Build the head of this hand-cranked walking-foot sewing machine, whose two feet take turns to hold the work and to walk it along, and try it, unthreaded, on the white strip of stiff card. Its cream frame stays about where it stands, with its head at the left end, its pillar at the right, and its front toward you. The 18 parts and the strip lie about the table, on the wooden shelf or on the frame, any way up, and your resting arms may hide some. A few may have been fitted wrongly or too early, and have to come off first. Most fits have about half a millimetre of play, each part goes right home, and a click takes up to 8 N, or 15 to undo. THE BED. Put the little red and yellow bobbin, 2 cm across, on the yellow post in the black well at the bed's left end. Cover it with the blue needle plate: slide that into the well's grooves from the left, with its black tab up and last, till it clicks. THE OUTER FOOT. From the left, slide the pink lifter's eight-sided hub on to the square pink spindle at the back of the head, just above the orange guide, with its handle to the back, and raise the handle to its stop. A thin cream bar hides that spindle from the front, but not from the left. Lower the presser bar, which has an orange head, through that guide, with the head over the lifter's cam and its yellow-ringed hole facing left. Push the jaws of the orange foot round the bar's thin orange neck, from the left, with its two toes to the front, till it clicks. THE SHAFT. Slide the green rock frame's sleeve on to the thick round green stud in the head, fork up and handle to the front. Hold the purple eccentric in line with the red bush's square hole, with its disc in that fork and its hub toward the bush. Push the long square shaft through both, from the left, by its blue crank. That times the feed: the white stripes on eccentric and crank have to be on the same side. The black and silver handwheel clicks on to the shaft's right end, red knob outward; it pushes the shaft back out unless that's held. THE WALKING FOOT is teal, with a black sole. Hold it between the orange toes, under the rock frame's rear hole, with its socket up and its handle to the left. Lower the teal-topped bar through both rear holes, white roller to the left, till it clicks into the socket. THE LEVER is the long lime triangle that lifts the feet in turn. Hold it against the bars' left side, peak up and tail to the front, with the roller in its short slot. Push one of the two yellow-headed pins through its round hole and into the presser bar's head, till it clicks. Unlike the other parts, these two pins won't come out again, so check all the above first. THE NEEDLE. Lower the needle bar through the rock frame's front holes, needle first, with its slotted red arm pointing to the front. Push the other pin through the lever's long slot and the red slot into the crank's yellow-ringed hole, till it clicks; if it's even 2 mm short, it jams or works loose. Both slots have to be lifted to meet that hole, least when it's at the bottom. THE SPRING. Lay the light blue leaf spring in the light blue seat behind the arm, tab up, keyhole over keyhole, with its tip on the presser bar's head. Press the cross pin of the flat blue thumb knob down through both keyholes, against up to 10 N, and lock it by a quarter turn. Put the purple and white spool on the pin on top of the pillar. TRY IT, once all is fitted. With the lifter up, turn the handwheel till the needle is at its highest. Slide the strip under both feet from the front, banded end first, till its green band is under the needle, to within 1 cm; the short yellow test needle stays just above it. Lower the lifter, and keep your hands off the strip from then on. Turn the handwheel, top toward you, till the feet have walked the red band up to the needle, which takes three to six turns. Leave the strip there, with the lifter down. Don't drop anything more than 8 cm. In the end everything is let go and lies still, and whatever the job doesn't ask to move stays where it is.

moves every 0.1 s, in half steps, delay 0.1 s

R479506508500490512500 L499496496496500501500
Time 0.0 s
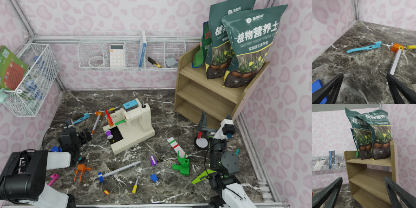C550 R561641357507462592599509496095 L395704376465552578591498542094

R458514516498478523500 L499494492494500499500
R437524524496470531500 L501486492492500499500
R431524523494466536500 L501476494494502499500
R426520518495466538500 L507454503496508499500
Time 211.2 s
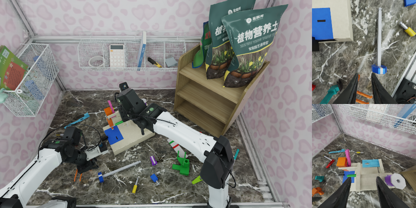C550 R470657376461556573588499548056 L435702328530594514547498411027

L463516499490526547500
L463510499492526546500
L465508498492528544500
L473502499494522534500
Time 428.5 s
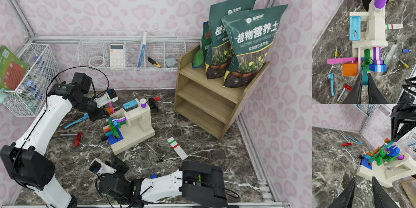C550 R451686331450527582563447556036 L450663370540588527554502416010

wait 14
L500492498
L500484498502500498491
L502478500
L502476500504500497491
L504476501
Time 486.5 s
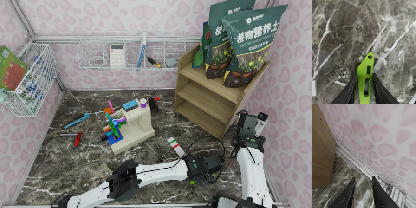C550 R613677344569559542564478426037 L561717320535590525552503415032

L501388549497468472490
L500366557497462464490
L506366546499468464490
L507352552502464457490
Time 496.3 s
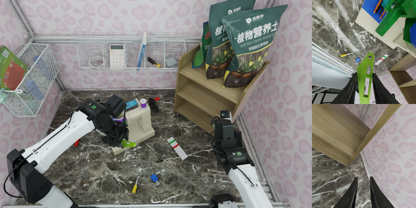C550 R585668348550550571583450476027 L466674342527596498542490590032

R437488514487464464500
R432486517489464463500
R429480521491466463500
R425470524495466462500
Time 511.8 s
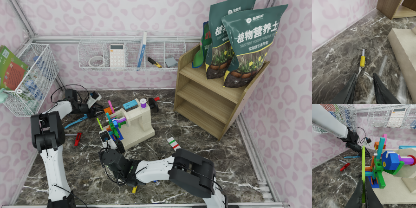C550 R444680352449514585585497552006 L425707414572556542554493416034

L516508519518514497500
L515508517515512495500
L515510516513512495500
L513504516513510495500
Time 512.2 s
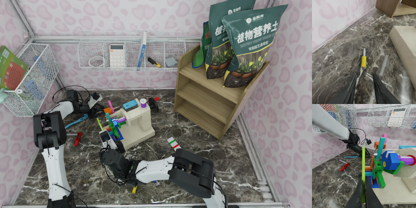C550 R444680352449514585585497552006 L426709416573555541552495415034

L513498514513510495500
L512494510513508495500
L512494510513508495500
L512494510511508496500
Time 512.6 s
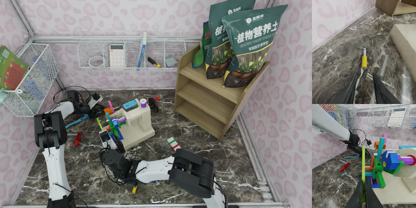C550 R444680352449514585585497552006 L426711416573555541551496414034

L514494508511508494500
L512496508509508494500
L507498507506506497500
L503498506
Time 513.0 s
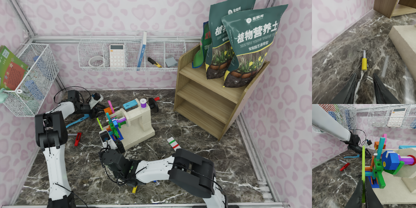C550 R444680352449514585585497552006 L427710417575552541549498413034

hold
hold
hold
hold
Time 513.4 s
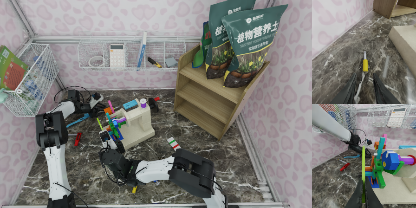C550 R444680352449514585585497552006 L427710418576551541547500412034

hold
hold
hold
hold
hold
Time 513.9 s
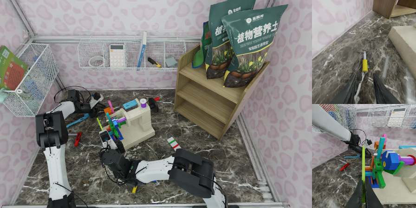C550 R444680352449514585585497552006 L427710418576551540547499412034

hold
hold
L510510510502496502500
L520516521
L518518519
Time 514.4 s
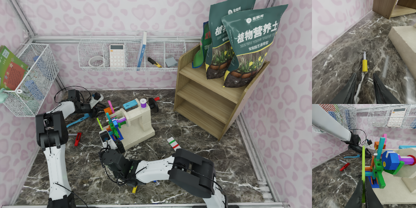C550 R444680352449514585585497552006 L428709418576551541547500412034

L519526517
L513526518499494504500
L510520519501492504500
L509516517501494504500
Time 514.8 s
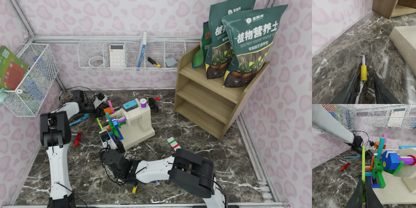C550 R444680352449514585585497552006 L433712419577550540547499411034

L507516515501494504500
L504520511500494502500
L506520511
L506520511498496502500
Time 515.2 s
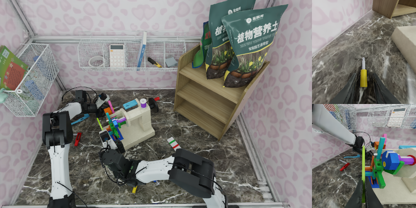C550 R444680352449514585585497552006 L435713420577550540547499412034

L505520507
L501518506
L497512507499496504500
L493506507501494504500
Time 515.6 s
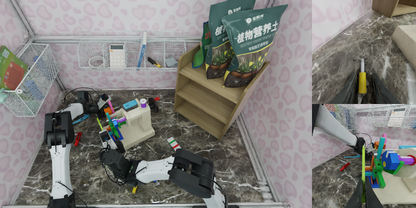C550 R444680352449514585585497552006 L437715421577550539546499411034

L493506507501494504500
L493506507501494504500
L493506507
L495506505
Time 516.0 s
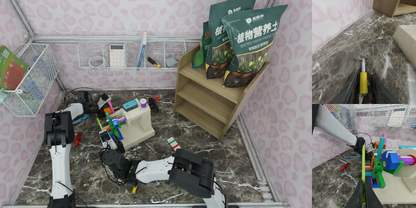C550 R444680352449514585585497552006 L437715421576551540547499412034

L496506501
L498506498
L499506496
L497506496
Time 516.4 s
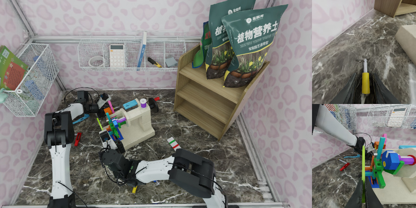C550 R444680352449514585585497552006 L436715422576550542548500412034

L497506494
L497506494
L499506494496500503466
L497506494496500503466
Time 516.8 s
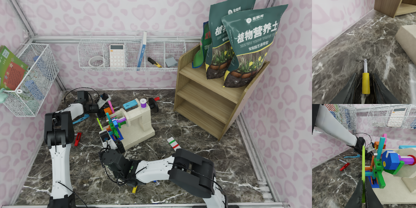C550 R444680352449514585585497552006 L437715422576550542548500412024

L497506496496500503487
L497504496496500503488
L497504496496500503488
L497504496
L497504496
L497504496
L497502496
L498502498
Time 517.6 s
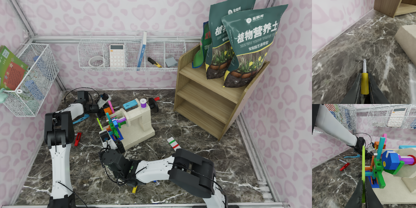C550 R444680352449514585585497552006 L437715422576550542548500412013

hold
hold
hold
hold
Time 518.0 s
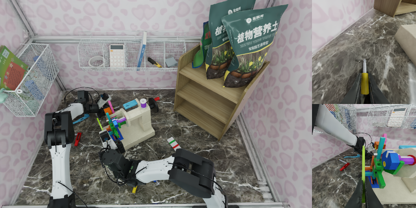C550 R444680352449514585585497552006 L437715422575551541548500412013

R502498510 L499496496496500499490
R502498522500498500496 L501488492494500499490
R510498533 L500462488494500499490
R517498539500502500496 L499438486
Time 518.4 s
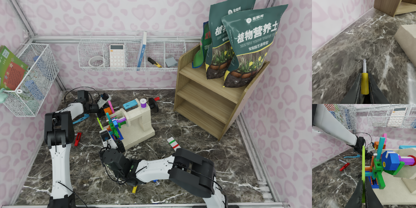C550 R444680353449515585585497552006 L436715422575552540548499412013

R513498526 L492422465494502499490
R506498511 L487408452
L483396442503506495490
R500496500 L477394439507504493490
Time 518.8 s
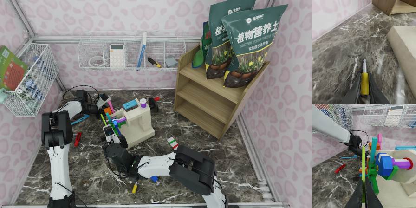C550 R447680358450515586586497551006 L436712414574558534548490413013

R500494498 L475398440507502493490
R500494500 L477408433504502491490
R500494500 L481410432504502489490
R500494500 L484408434504502487490
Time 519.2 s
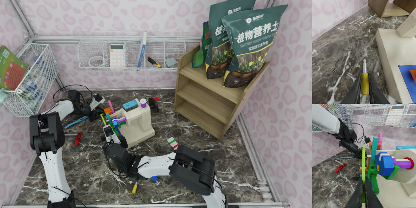C550 R447681358450515585586497551006 L431703403573560532549486414013

R500494500 L485408432503502485490
R500494500 L485406432503502481490
R500494500 L489406429502500479490
R500494500 L491406430504500477490
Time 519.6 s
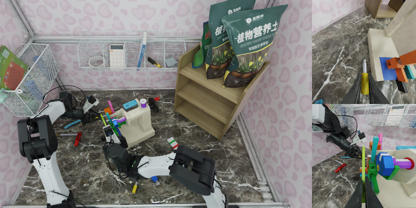C550 R447681358450515585586496551006 L427695392573562529550481415013

R500494500 L493406430506498477490
R500494500 L493404430508498476490
R500494500 L498412443508498478490
R500496500 L497418452511498480490
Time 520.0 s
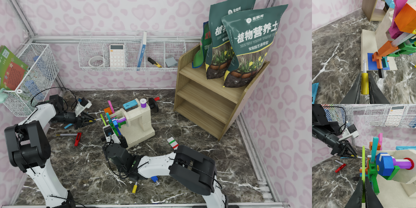C550 R447681358450515585586497551006 L423687380575560528551476417013

R500496500 L498424458513498481490
L499430462511498482490
L500432467513498483490
L504438475513498483490
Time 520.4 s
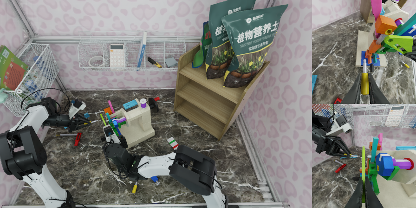C550 R446680358450515585586497551006 L421681374576559529551473418013

L504442477513498483490
L504444479513496483490
L504444479514496485490
L504444479514496485490
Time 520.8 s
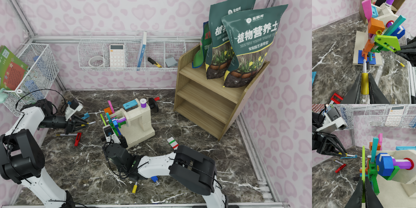C550 R446680358450515585586497551006 L420678369576558529551472419013

L505444481514496485490
L503446481512496486490
L505448481512496486490
L505448485514496485490
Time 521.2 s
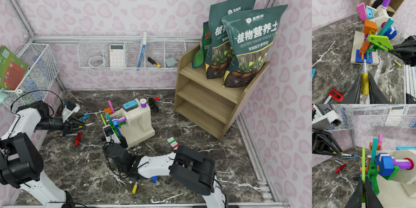C550 R446680358450515585586497551006 L419675365576558529552471420013

L508448486514494485490
L514450499516494487490
L522454508516496487490
L523458516516496487490
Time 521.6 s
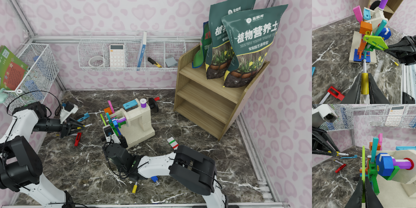C550 R446680358450515585586497551006 L419673362576557530553471420013

L526462520516496487490
L530464519516498487490
L532462517516498487490
L530460517516498487490
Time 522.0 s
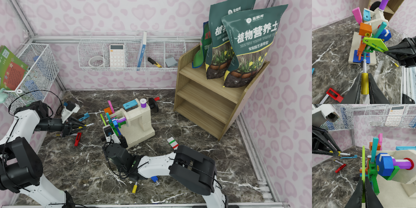C550 R446680358450515585586497551006 L421672363576558530553471420013

L523460516516498487490
L519462515516498487490
L514462512516498487490
L514462512516498487490
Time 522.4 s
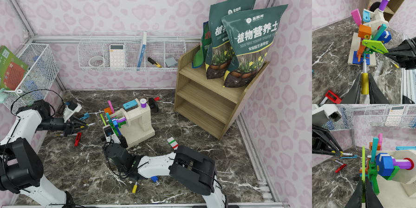C550 R446680358450515585586497551006 L423672364576558530553471420013

L514462512516498487490
L514462512516498487490
L514466510514500487490
L511474506510500490490
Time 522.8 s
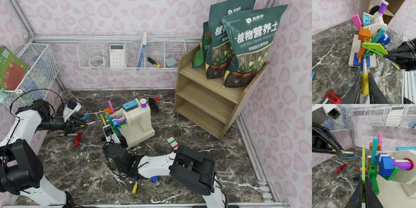C550 R447680358450515585586497551006 L423670364577555533553473420013

L507486505506500491490
L504494501
L500498502
hold
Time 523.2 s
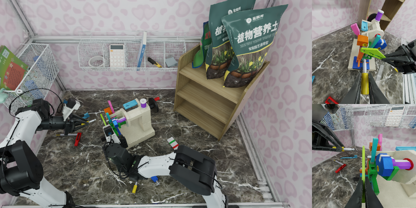C550 R447680358450515585586497551006 L425667365579551534552473419013

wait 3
R506496501498498498496
R514492499493498495496
R512494498493498495496
R508502499493500495496
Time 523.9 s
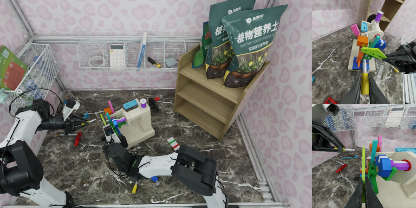C550 R447678357449515585585497552006 L425667365580550534552473419013

R504516501495500495496
R503524504495500493495
R503522504495500495496
R503522504495500495496
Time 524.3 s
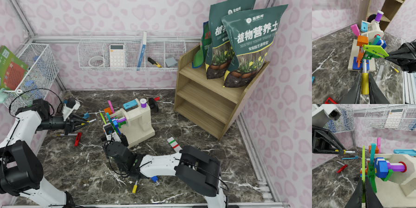C550 R448677357449516584585498552006 L425667365580550534552473419013

R503518504
R500514502
R500510500
R500508500
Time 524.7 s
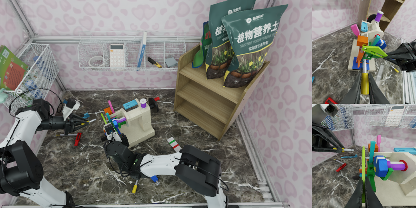C550 R448678357449518584585497552006 L425667365580550534552473419013

R498506500
R498506500
R498506500
R500506500
R498506500
R498506500
R500504500
R500504500
hold
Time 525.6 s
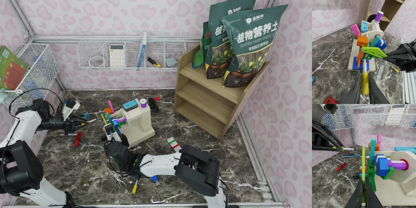C550 R448679357449518584585497552006 L425667365580550534552473419013

hold
R502500502
R505500503
R507500507
R510498508
R512494508
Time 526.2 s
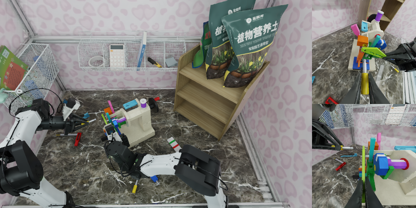C550 R449680357449519584585497553006 L425667365579550534552473419013

R512492508
R509486506
R507482507
R507478507505504505495
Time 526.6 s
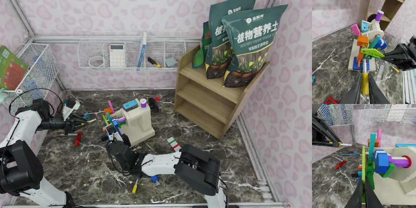C550 R449682358448521583584497554006 L425667365579550534552473419013

R507478507505504505496
R507478507505504505496
R507478507505504503496
R507480507
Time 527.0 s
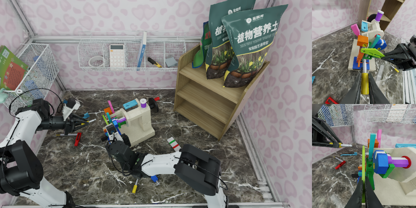C550 R449682358448520583584497554006 L425667365579550534552473419013

R507482505
R507482505
R507484505
R507484505
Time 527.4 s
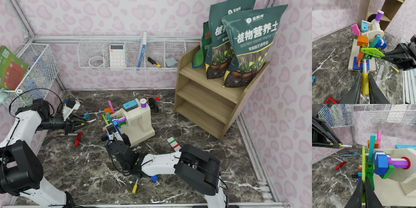C550 R449681358448520583584496554006 L425667365579550534552473419013

R507486505
R507488503
R507492503
R505496503
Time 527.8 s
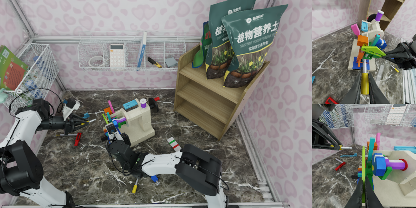C550 R450679359449518584585496553006 L425667365579550534552473419013

R495502497
R493504493
R495504493
R495504493
R495504493
R495502495
R495502497
R498502498
R497504496
R498502498
R498502498 L510498512502498500490
R498502498 L516498521
